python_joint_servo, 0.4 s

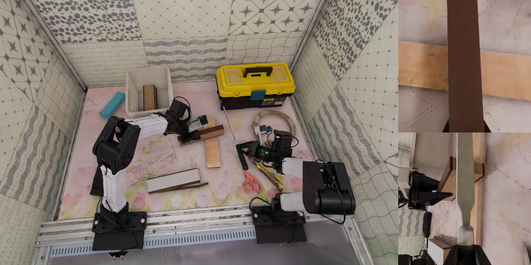R joints -3 77 16 18 -54 34, 268 -184 89, 49 78 -40, 8 -49 -87, 18. L joints -32 117 73 -17 27 41, 356 -4 50, 13 -63 -77, -98 -19 -1, 22. Camera -158 9 920, 52 -2 -85, -4 -100 0
right.servo_j([-0.052, 1.340, 0.284, 0.317, -0.943, 0.591])
right.gripper.move(0.018)
left.servo_j([-0.554, 2.039, 1.278, -0.298, 0.466, 0.717])
left.gripper.move(0.022)

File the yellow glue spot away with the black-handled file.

right.servo_j([-0.212, 1.076, 0.412, -0.243, -1.012, 0.197])
right.gripper.move(0.000)
left.gripper.move(0.000)
